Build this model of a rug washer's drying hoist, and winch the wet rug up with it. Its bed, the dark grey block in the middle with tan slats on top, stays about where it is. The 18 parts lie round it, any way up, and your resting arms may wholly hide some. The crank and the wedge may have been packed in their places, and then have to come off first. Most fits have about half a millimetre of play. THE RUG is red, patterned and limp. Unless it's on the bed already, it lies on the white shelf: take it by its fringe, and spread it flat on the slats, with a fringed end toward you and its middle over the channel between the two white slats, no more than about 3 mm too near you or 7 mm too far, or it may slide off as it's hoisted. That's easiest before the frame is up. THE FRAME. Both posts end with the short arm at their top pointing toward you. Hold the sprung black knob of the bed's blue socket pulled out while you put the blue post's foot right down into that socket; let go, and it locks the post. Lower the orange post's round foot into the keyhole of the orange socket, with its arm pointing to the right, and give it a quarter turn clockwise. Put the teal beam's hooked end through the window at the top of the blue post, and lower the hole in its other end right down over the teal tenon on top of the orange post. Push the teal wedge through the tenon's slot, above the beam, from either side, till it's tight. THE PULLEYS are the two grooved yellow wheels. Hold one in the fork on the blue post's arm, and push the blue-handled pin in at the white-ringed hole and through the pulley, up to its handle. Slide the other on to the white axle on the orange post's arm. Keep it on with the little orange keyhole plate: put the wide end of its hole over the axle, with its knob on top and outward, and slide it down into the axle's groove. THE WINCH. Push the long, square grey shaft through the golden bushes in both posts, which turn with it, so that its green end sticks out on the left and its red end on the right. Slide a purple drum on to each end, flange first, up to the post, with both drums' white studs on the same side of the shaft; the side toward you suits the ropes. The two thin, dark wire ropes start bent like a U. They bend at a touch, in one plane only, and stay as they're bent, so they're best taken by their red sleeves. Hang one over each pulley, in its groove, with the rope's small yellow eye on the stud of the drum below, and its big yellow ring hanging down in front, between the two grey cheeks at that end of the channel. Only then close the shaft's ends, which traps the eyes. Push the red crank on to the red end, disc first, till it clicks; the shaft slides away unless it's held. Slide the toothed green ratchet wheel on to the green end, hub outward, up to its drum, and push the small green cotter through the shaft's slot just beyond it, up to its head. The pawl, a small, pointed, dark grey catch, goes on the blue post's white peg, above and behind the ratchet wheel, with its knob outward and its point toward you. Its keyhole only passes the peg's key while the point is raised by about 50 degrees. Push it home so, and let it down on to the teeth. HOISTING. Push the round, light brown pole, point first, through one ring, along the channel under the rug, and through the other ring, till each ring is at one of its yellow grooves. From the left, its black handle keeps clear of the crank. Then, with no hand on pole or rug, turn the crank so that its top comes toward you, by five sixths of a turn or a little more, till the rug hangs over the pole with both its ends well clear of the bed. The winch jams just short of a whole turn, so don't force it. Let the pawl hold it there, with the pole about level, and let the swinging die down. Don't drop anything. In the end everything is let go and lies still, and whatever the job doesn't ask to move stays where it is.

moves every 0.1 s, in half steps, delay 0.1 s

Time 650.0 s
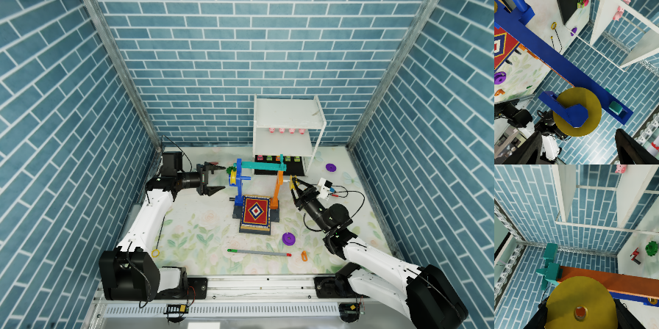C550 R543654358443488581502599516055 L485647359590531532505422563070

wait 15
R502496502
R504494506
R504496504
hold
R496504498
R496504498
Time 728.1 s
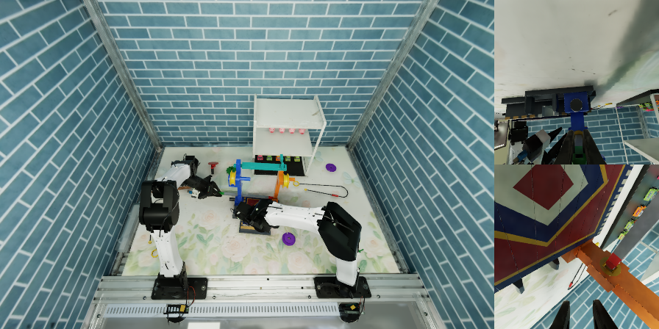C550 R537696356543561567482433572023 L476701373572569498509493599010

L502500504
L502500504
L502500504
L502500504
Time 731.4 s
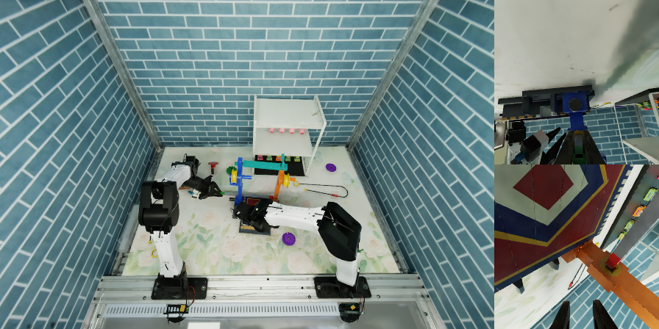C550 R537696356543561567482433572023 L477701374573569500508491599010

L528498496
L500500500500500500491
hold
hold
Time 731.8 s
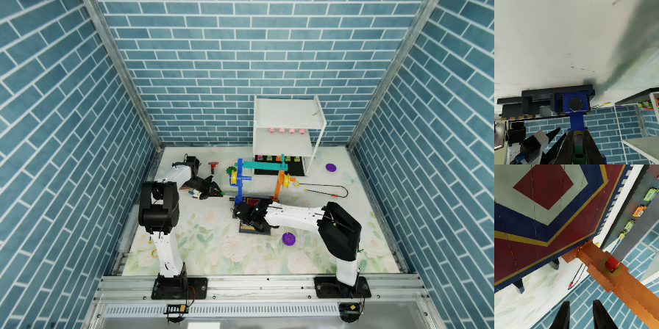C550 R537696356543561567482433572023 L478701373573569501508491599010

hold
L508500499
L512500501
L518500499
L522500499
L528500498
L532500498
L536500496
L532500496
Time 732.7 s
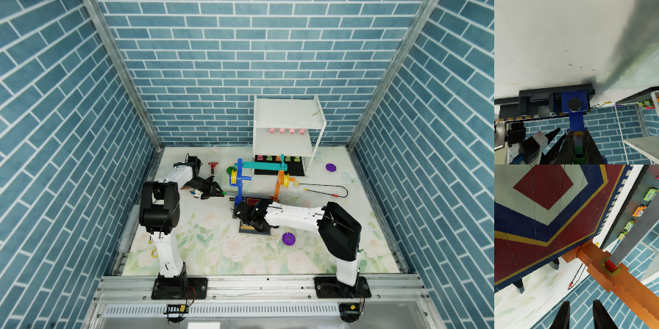C550 R537696356543561567482433572023 L480701373573568500509490599010

L514500497
L504498500
L502500498
hold
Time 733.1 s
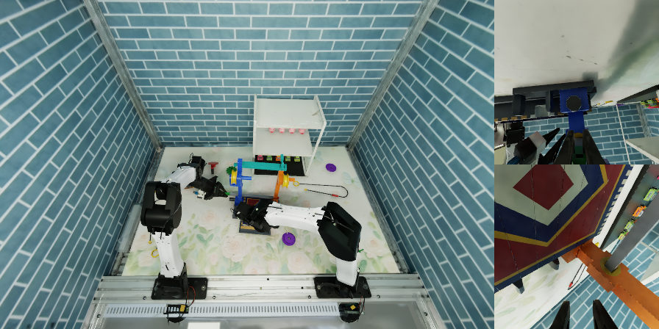C550 R537696356543561567482433572023 L483701373573568500509491599010

hold
hold
hold
hold
hold
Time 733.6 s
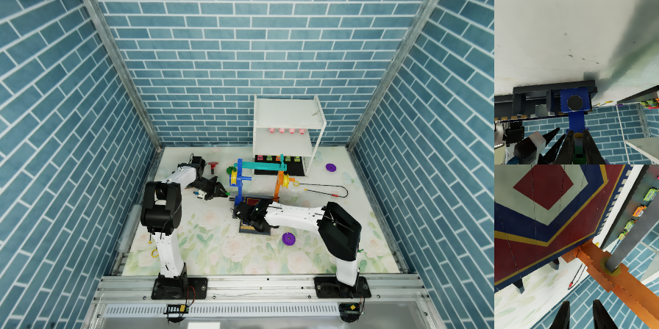C550 R537696356543561567482433572023 L483701373573568500508491599010

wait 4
L510500501
L520500501
L530500500
L532500500
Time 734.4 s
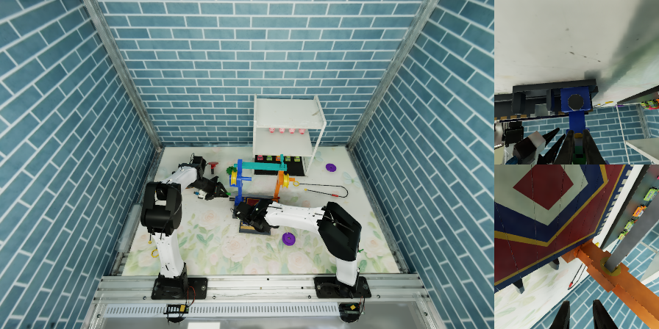C550 R537696356543561567482433572023 L484701373573569500508492599010

L528500500
L524500500500500500491
L522500501
L522500503498500498491
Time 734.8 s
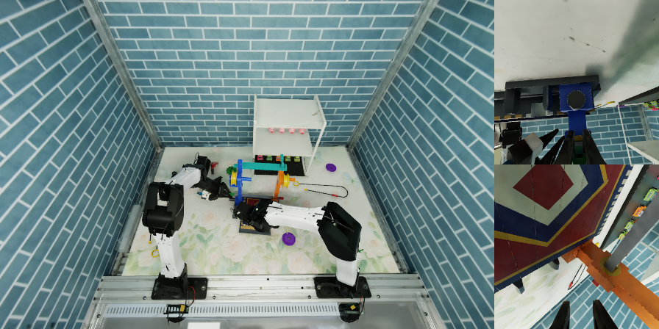C550 R537696356543561567482433572023 L488701372572569500508492599010

L520500503
L516500501488500499491
L514500499476500500491
L512500501478500499491
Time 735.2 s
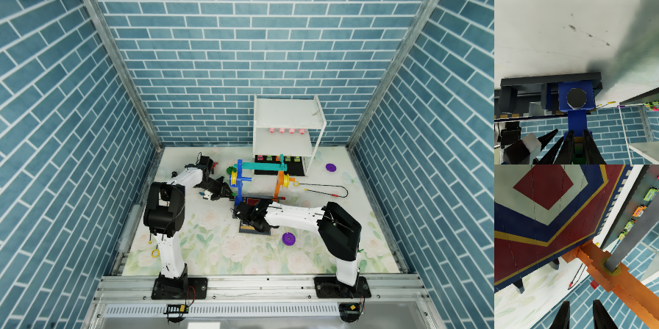C550 R537696356543561567482433572023 L490701372572569498508494600010

L512500503484500499491
L512500501490500499491
L512500505494500498491
L512500505494500496491
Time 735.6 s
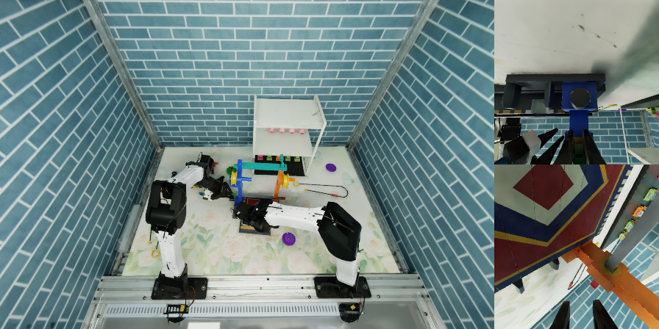C550 R537696356543561567482433572023 L490701372571570495508500600010

L512500505494500496491
L512500505
L510500503
L510500505
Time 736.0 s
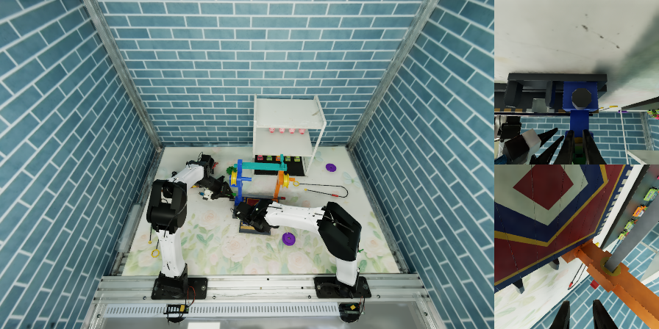C550 R537696356543561567482433572023 L490701372571570493507502600010

L512500505
R509500487497514508500 L512500505
R520502475495528514500 L510500503
R530504462491540521500 L510500503
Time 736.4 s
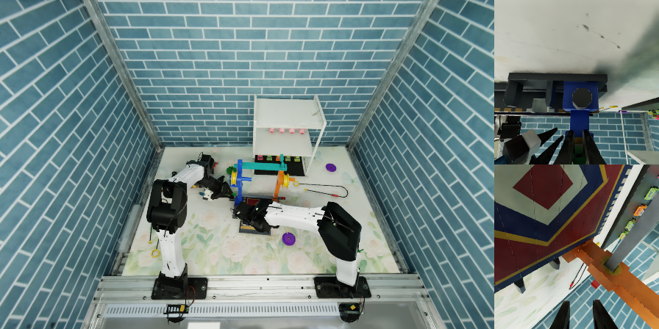C550 R537696355543562566485433573023 L490701372571570493507503600010

R537508455489546523500 L510500503
R541512451488548523500 L510500503
R543510449488550523500 L510500503
R541504447488550525533 L510500503
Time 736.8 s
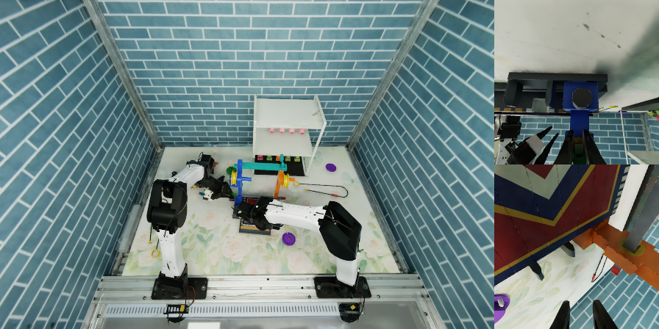C550 R541697350548569554507436576023 L490701372571570493507503600010

R539500447490552527533 L508500503
R538496445490552529517 L506500504
R540494443490552529500
R544494441488550527500 L496500504
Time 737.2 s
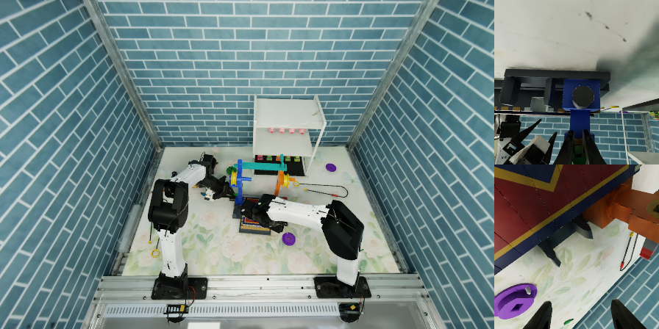C550 R545699344550578538534442574056 L492702372571570492507504600010

R544498439488550525500 L494500504
R542500439488550525500 L494500504
R542502439488550525500
R540502439486550525500
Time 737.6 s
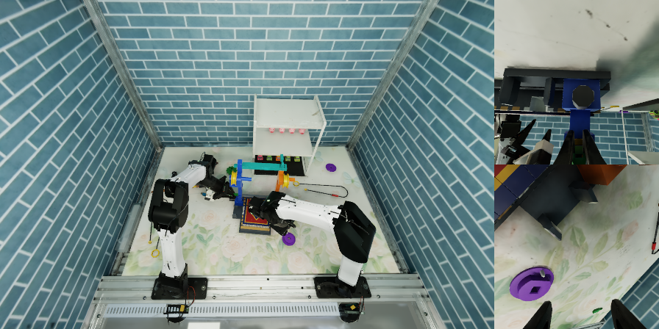C550 R551700337546586523558451566056 L492702372572569492508504600010

R538500441486550525500
R534500442488550525500
R532502442488550525500
R528502446486550525500
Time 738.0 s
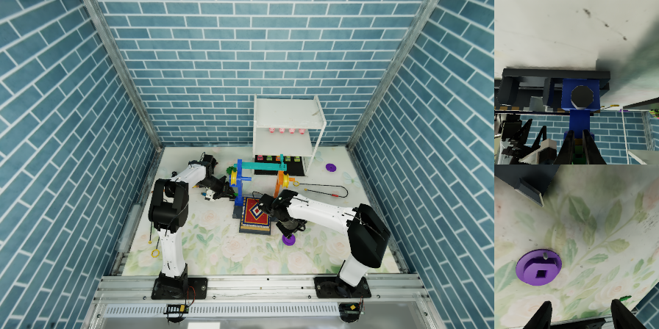C550 R556700330539592508577463551056 L493702372572569492508503600010

R525504450486550527500
R519504455488550527500
R515504455488548525500
R509504461488548525500
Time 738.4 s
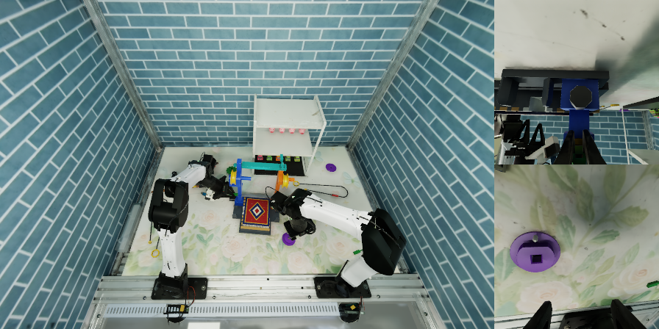C550 R561701324528596494592475532056 L492702372572569492508503600010

R506506466486548525500
R504508472486548525500
R498506476486548523500
R493506482484548523500
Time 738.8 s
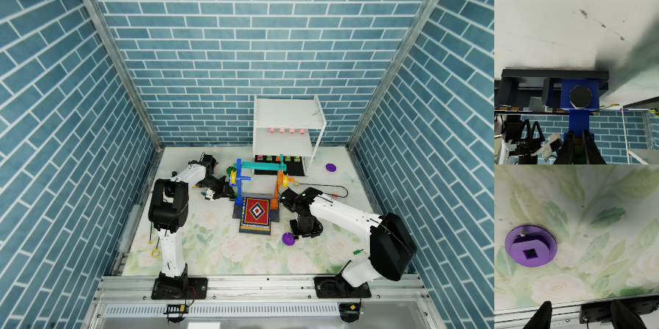C550 R563702320515597483599486509056 L492701372572569492508503600010

R487506489483548521500
R482506495481548519500
R476508500479548517500
R470510508477546518500
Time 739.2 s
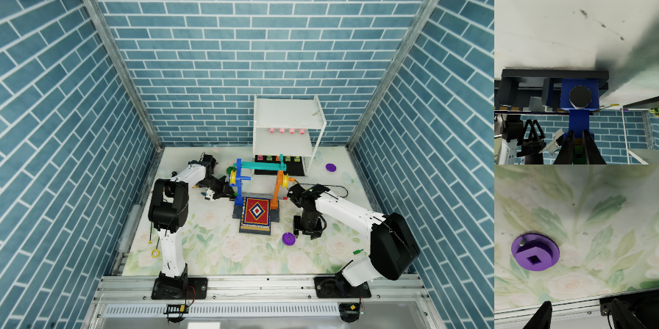C550 R562703321501597475599495485056 L492701372572568492508503600010

R465508516479546517500
R460502525485538515500
R460500525489528513500 L498502500
R463498521493520509500
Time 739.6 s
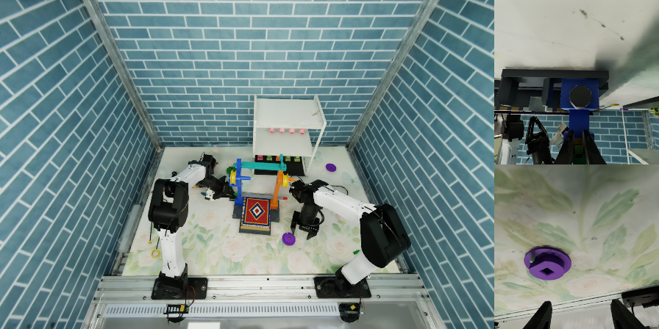C550 R558705323490594466594497465056 L492701372572568492508503600010

R471498516494516506500 L498504500
R477498512494514506500 L496504498
R479498509494512504500 L496504498
R481498509496510504500 L496504498
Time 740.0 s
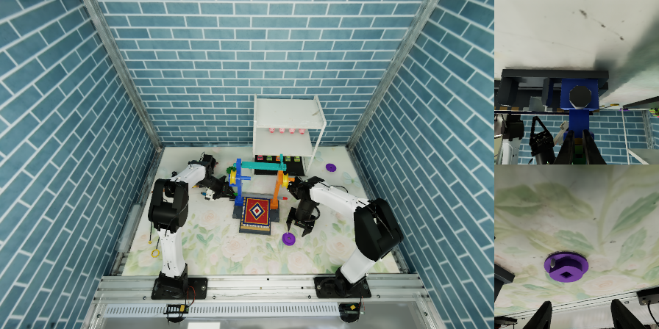C550 R554705327486593465591498459056 L492701372573568492508503600010

R481498511496510504500 L496504498
R483498509496508504500 L496506498
R486498505496506504500 L496506498
R490498501496504504500 L496506498
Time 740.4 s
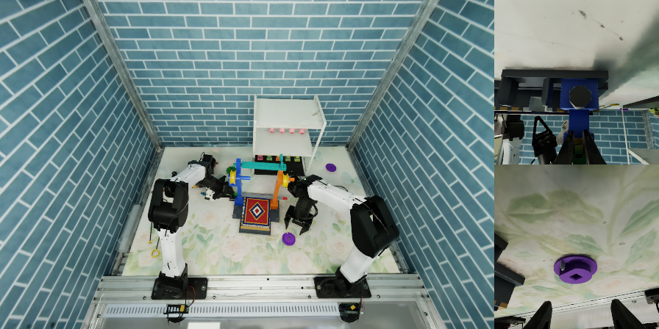C550 R552706329484592465589498455056 L492701372573568492508502600010

R494496496 L496504498
R494496496 L498504498
R494496496 L498504498
R494496496 L498504498
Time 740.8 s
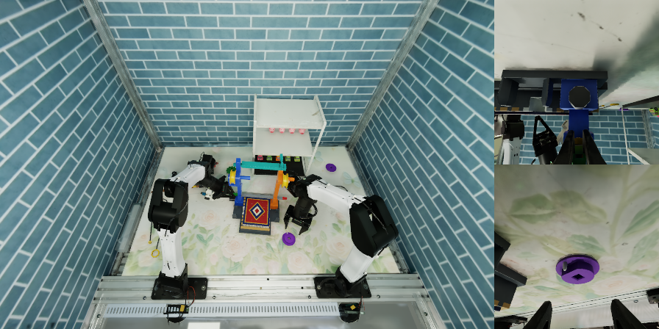C550 R551706329483592464589499455056 L492701372573568492508502600010

R496496498 L498504498
L500504498
L500504498
L500504498
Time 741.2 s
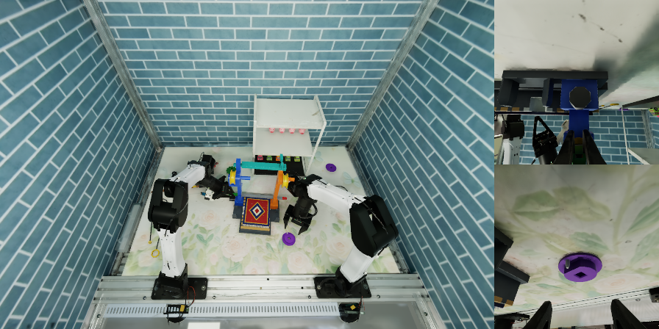C550 R551705329482592464589500454056 L492701372573568492508502600010

L500504498
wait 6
R497518492
R495532488
R493544484
R493546482
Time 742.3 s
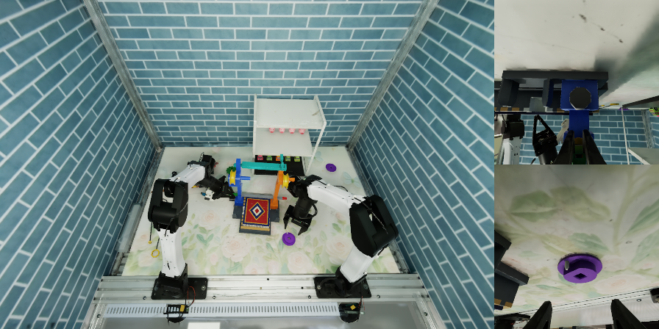C550 R551707328482591464588499453056 L492702372573568492508502600010

R489540487
R487532491
R487530493
R489530491
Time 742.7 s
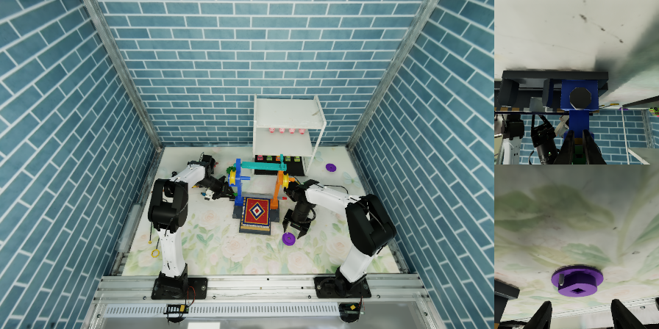C550 R550711326482591463588498453056 L492702372573568492508502600010

R491530489
R491528489
R491524491
R493520492
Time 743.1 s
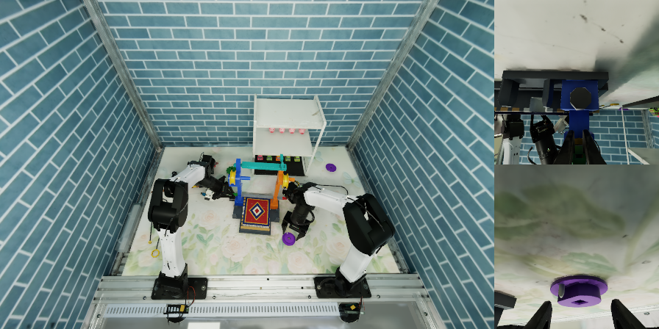C550 R550714326482591464588499453056 L492702372573568492508502600010

R495516492
R495512490
R497512490
R497512490
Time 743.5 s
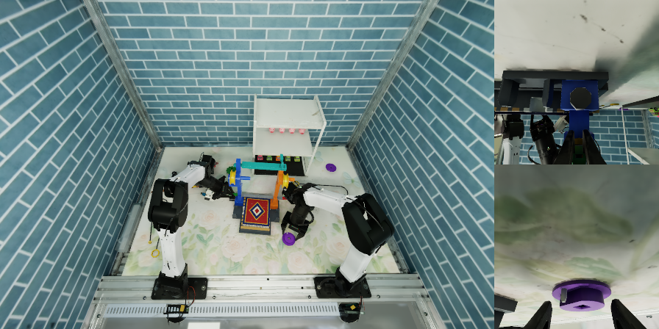C550 R549715326482591464588499453056 L492702372573568492508503600010

R497508492
R498504496
hold
hold
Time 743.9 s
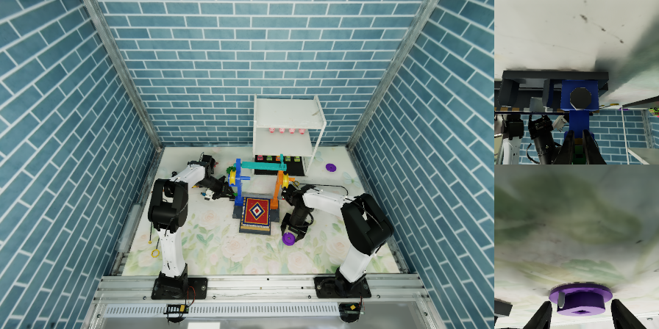C550 R549716325482591464588499453056 L492702372573568492508503600010

hold
hold
R500500500500502500460
R500500500500502500460
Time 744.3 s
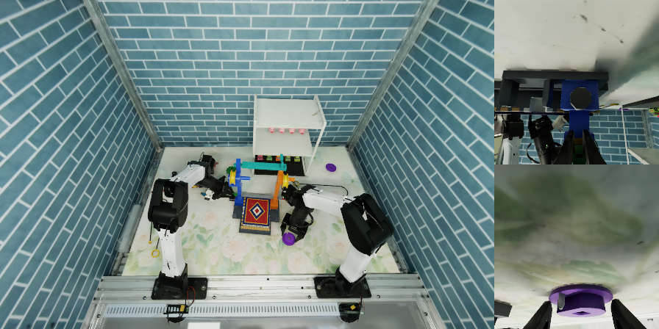C550 R549716325482591464588499453048 L492702372573568492508503600010

R500500500500500500460
R500500500500500500460
R500500500500500500460
hold
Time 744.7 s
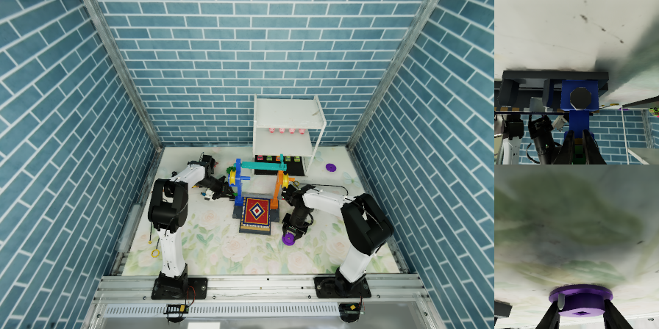C550 R549716325481591464588499453041 L492702372573568492508503600010

hold
R500486500
R500472500
R500446500
R500420502
R498428504
R500448502
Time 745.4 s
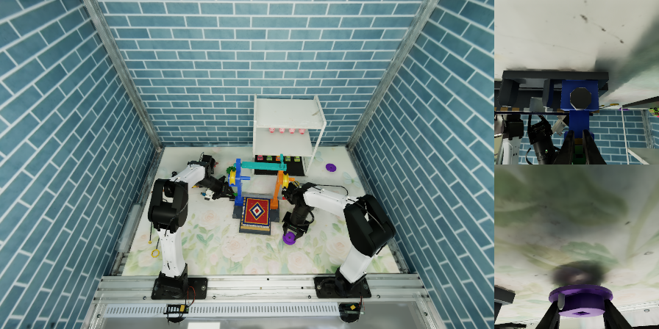C550 R549711325482591464588499453041 L492702372573568492508503600010

R504472494
R504482496
R500482500
R500482502
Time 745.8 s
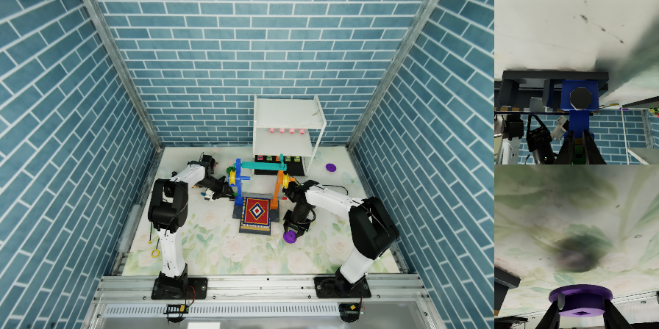C550 R549708324482591463588499453041 L492702372573568492508503600010

R498484504
R498488504
R498492502
R500496500
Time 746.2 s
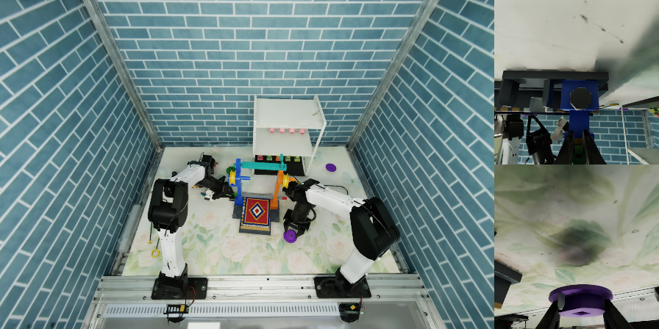C550 R549707325482591463588499453041 L492702372573568492508503600010

hold
hold
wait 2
R501500510511492509490
R501498516521484519490
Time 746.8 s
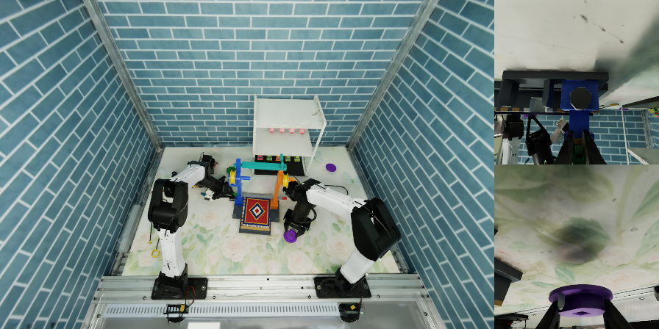C550 R549706325482591464588499453041 L492702372573568492508503600010

R502498524530476528490
R504502526532470532490
R502508530534468534490
R500510530534466534490
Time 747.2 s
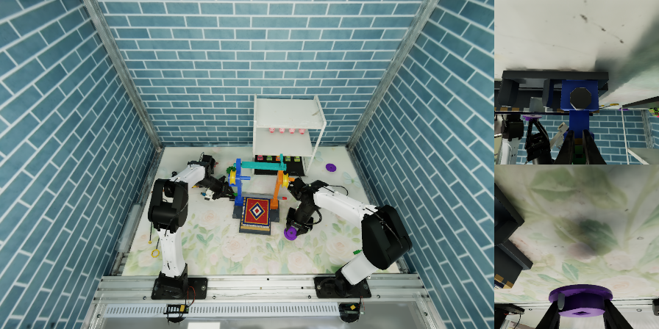C550 R550704327474593473591515463041 L492702372573568492508503600010

R498508532536466534490
R496506534538466534490
R494506534540464531490
R494506532542464529490
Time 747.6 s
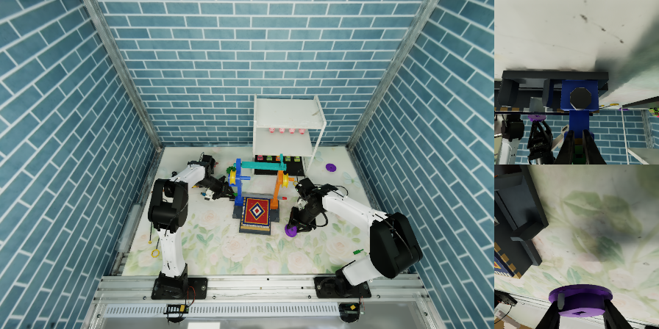C550 R551705330463591483592533479041 L492702372573568492508503600010

R494504534544462525490
R494502534546464523490
R494502536548464521490
R496502536548464521490
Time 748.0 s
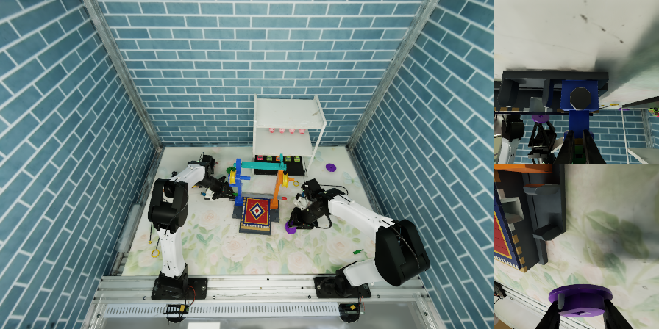C550 R552705333456589493590545501041 L492702372573568492508503600010

R496500536549464519490
R497500538549464517490
R494498536551464515490
R495498538553464514490
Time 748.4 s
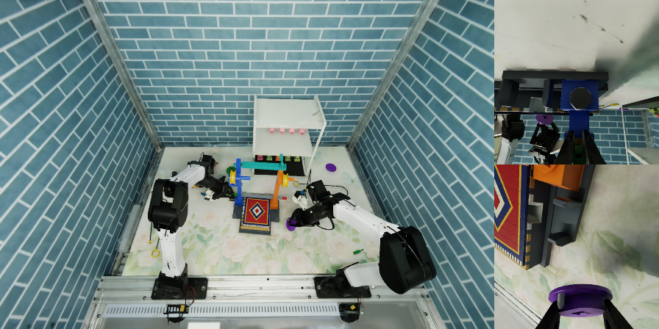C550 R552705337450586503584548523041 L492702372573568492508503600010

R494498536555464512490
R497496538555464512490
R495494538555466512490
R495492540557466512490
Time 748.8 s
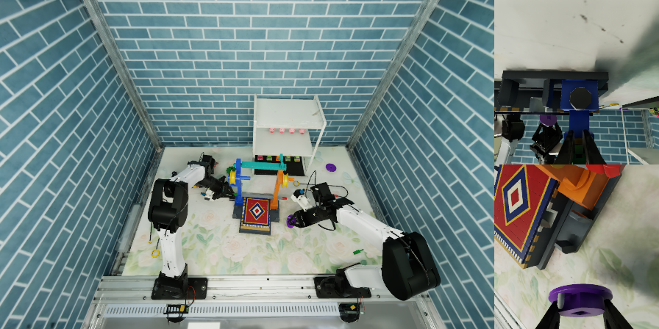C550 R553705340445583512577544546041 L492702372573568492508503600010

R495492538559466510490
R495490538559466510490
R495490538561466510490
R495488538561466510490
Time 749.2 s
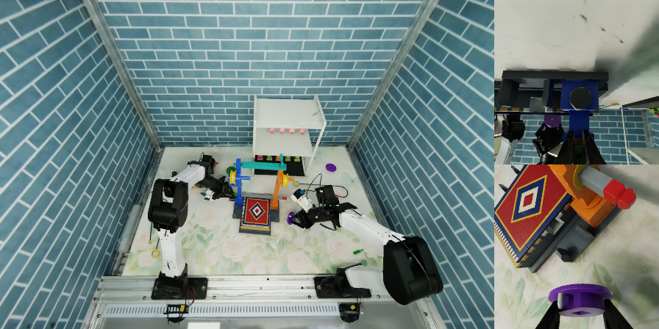C550 R553705344440577522568534565041 L492702372573568492508503600010

R495486538563466508490
R495484538563466508490
R495482538563466508490
R494482536563466508490
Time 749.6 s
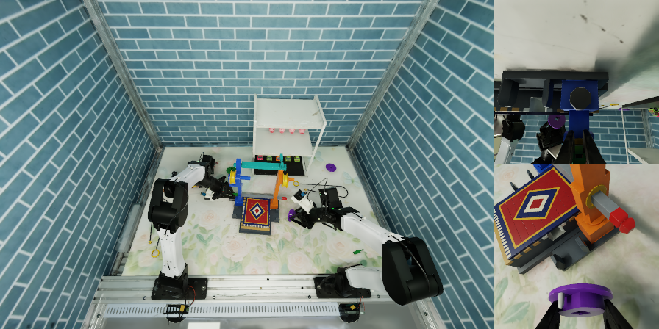C550 R554705348435570530557519580041 L492702372573568492508503600010

R494484534563466508490
R494490530563466506490
R496492528561466506490
R496488528563466506490
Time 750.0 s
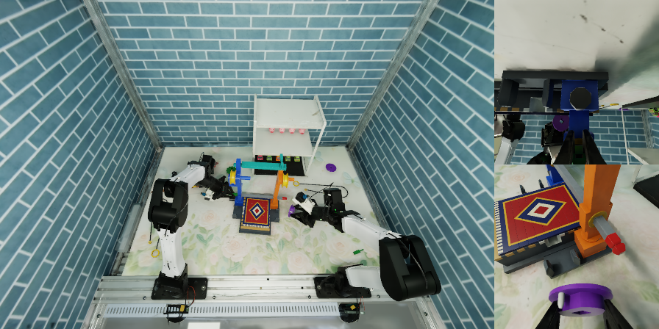C550 R554703353429560537545498589041 L492702372573568492508503600010

R496486530563466506490
R494486528563466506490
R494486526563466506490
R495486522563466506490
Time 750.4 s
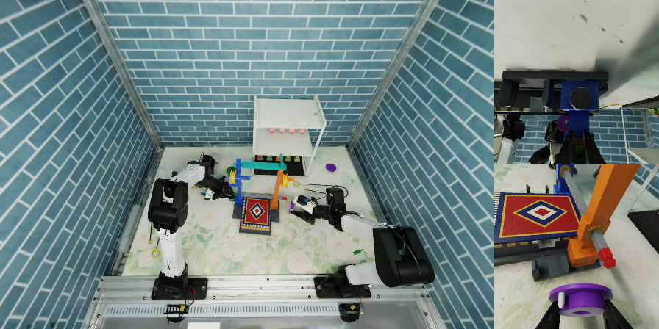C550 R554702358423550540532477592041 L492702372573568492508503600010

R497486520563466506490
R497486520562468504490
R495486520562468504490
R495482522560472502490
